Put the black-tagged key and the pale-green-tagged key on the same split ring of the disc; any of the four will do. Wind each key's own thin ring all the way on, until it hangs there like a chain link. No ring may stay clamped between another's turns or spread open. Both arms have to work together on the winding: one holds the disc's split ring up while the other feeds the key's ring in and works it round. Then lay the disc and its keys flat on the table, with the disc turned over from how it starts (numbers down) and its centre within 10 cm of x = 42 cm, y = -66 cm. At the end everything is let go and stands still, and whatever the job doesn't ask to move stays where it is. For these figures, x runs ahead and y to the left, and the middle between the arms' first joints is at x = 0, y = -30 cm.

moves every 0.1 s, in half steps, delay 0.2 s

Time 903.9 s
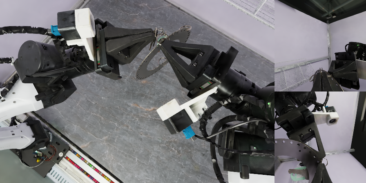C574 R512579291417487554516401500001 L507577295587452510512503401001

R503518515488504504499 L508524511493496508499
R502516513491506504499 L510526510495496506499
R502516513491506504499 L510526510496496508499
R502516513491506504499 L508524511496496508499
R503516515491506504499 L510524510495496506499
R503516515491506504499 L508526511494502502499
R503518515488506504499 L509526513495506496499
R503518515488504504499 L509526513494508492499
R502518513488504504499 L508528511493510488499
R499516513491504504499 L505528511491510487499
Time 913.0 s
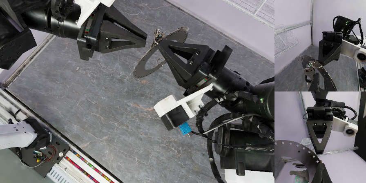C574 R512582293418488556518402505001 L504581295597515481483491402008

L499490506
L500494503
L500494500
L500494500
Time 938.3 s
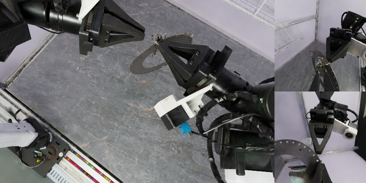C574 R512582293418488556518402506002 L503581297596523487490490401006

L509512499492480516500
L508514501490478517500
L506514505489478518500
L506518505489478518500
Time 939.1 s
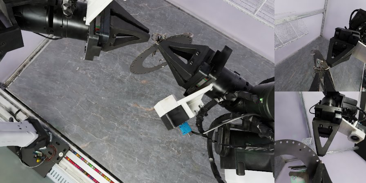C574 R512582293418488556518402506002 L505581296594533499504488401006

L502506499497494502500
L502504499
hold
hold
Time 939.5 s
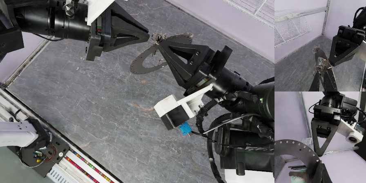C574 R512582293418488556518402506002 L505582297594535502507486401006

hold
hold
hold
hold
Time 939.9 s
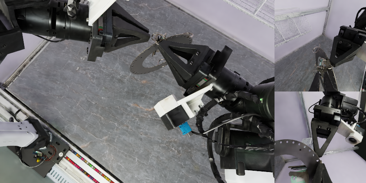C574 R512582293418488556518402506002 L505582297593536503508486401006

hold
L498498497
L499496498
hold
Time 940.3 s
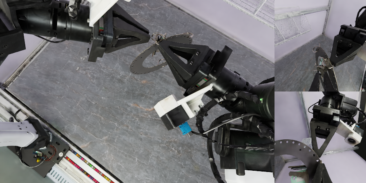C574 R512582293418488556518402506002 L505583297593536503509485401006

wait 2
L503500498
L506500498
L506502498
L506504501
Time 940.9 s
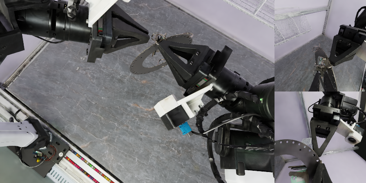C574 R512582293418488556518402506002 L505583297593536503509485401006

L507504502
L507502502
L506498501
L502498503
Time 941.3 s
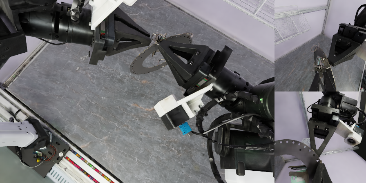C574 R512582293418488556518402506002 L506584296593537502508485401006

L502496503
L501496504
L501494504
L500496503
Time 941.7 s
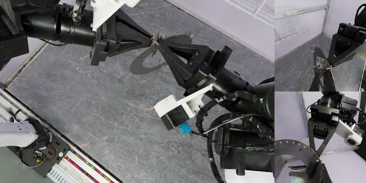C574 R512582293418488556518402506002 L506584296593537502508485401006

hold
hold
hold
hold
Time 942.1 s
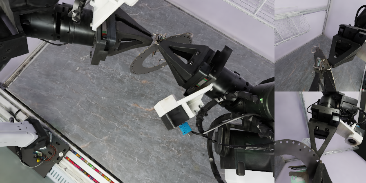C574 R512582293418488556518402506002 L506583296593536502508486401006

hold
L503502500
L504504502
L506504501
L507506502
L508506501
L508506501
L508506501
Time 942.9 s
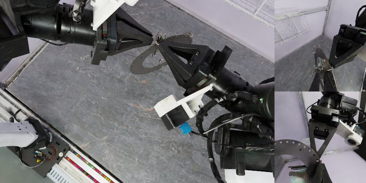C574 R512582293418488556518402506002 L507584297593536503509486401006

L508506501
L508504501
L507506500
L507504500
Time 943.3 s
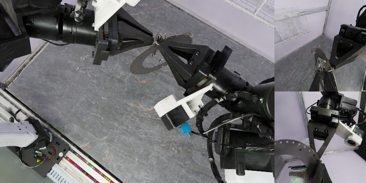C574 R512582293418488556518402506002 L507584297593535503509486401006

L506504501
L506504501
L506504501
L506504501
L504504502
L504504502
L504504502
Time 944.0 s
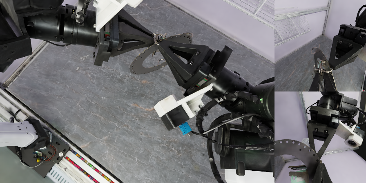C574 R512582293418488556518402506002 L508584296594535503508486401006

L501500502
hold
hold
hold
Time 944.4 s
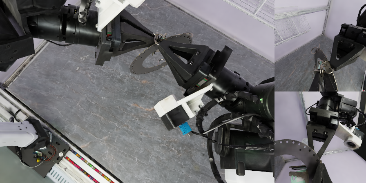C574 R512582293418488556518402506002 L508585297593536503508486401006

hold
hold
L500498500500500500493
L499498498500500500493
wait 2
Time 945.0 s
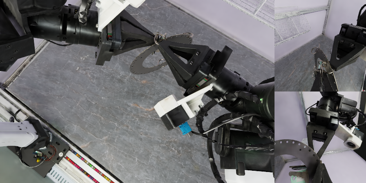C574 R512582293418488556518402506002 L508585297593536503508486401003

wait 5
L500498500502500489498
L500500500503500478498
L500500500505500469498
L499496498506502464498
R502494503 L502494499504504462498
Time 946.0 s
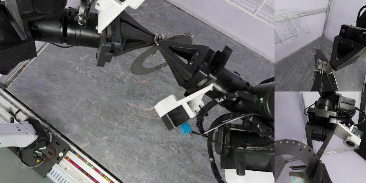C574 R512583293418489556518402506002 L508585297594533503508486401002

R502494503 L502492499506504461498
R502494503 L502492499506504461498
R502494503 L502492499506504461498
R501494502 L499492498505504459498
